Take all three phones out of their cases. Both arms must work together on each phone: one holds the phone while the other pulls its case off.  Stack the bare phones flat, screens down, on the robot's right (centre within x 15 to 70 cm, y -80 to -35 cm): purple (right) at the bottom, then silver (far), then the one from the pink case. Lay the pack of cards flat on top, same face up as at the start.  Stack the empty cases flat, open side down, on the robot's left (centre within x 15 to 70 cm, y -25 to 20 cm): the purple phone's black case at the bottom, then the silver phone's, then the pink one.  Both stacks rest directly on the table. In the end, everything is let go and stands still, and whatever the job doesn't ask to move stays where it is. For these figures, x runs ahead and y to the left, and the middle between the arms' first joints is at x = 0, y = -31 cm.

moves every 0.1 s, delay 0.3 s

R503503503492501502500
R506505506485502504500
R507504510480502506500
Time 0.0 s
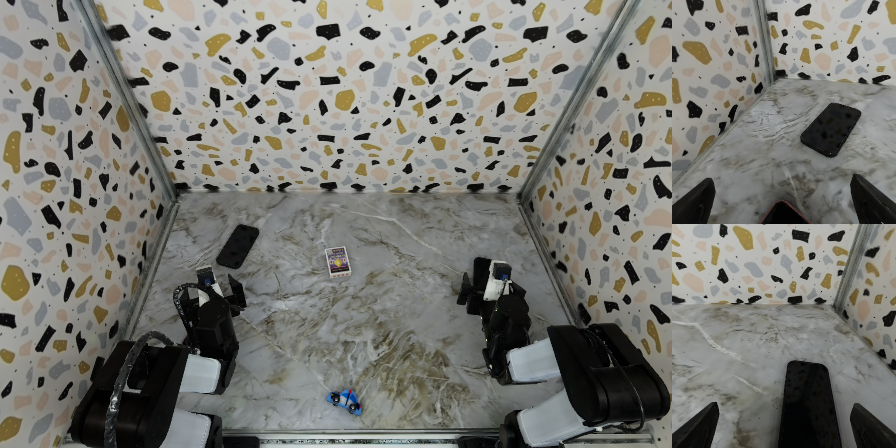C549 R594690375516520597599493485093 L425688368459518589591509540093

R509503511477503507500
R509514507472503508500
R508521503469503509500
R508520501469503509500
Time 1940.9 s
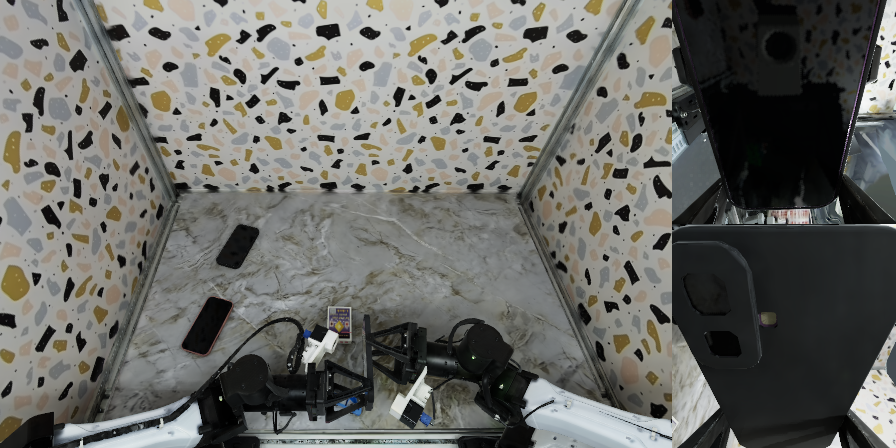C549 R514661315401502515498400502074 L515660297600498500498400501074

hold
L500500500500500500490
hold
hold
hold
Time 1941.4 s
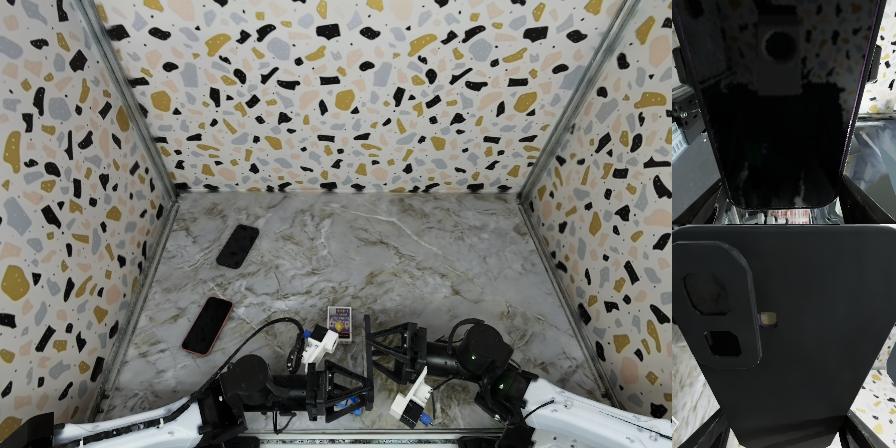C549 R514661315401502515498400502074 L515660297600498500498400501074

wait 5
L500500500500500500514
L500500500500500500510
L500500500500500500507
hold
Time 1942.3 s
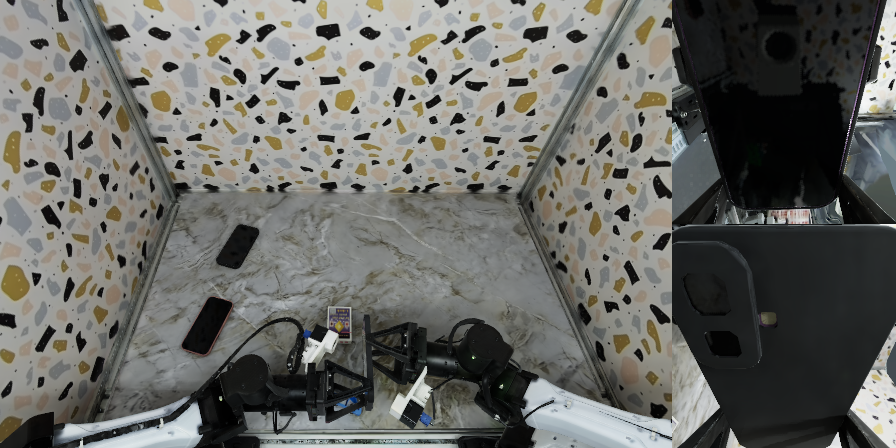C549 R514661315401502515498400502074 L515660297600498500498400501075

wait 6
L499500500
L497500500500500502500
L498501500
L499503500
hold
hold
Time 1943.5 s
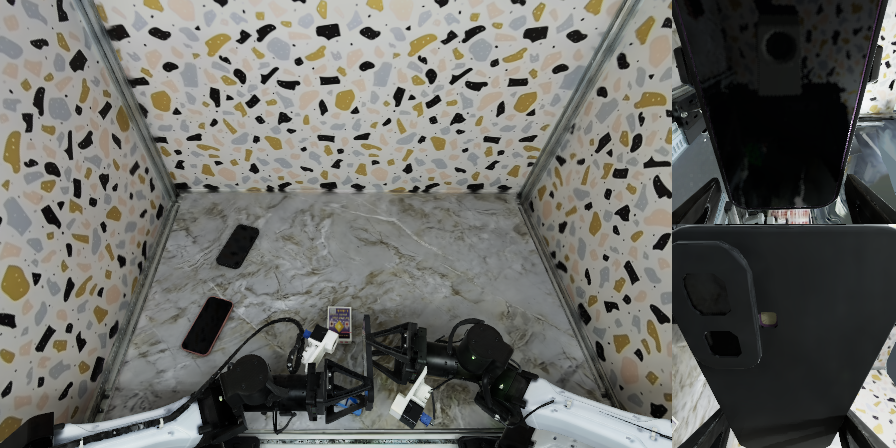C549 R514661315401502515498400502074 L515660297600499500499400501084

hold
hold
hold
hold
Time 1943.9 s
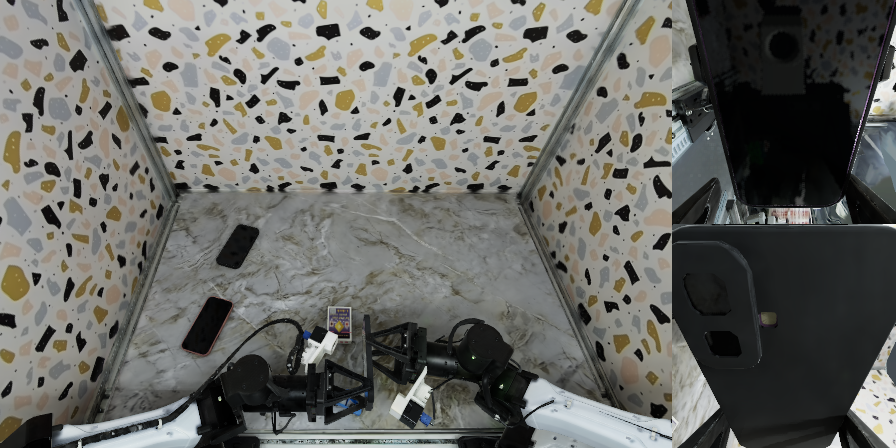C549 R514661315401502515498400502074 L515661297600500500500400502084

hold
L500498500500500500495
L500498500500500500495
L500499500500500500495
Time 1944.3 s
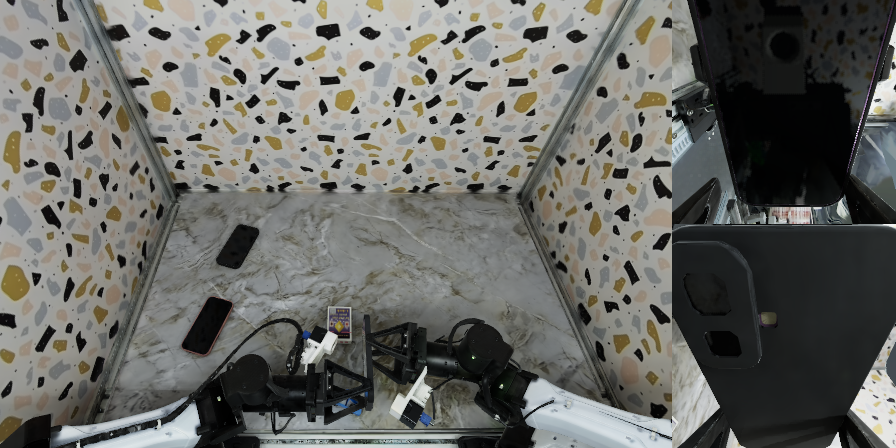C549 R514661315401502515498400501074 L515661297600501500501400502084

L500500500500500500495
L500501500500500500495
L500501500500500500495
L500502500500500500495
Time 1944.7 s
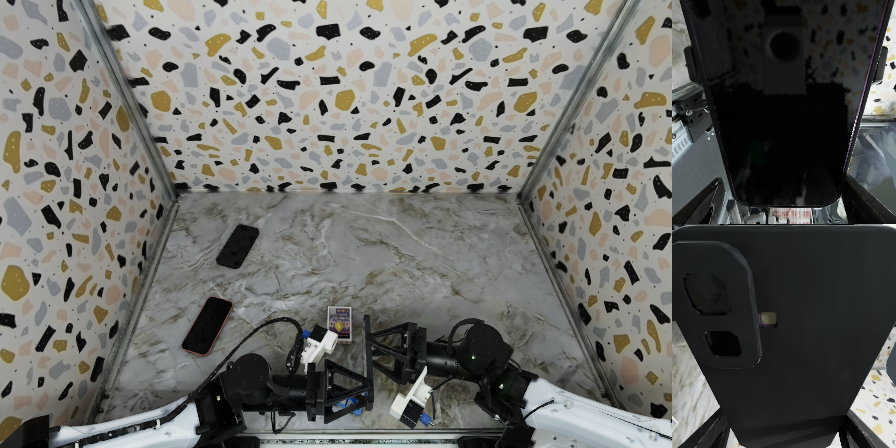C549 R514661315401502515498400501074 L515660297600501500501400501078

L500502500500500500495
L500501500500500500495
L500501499500500500495
L500501499500500500508
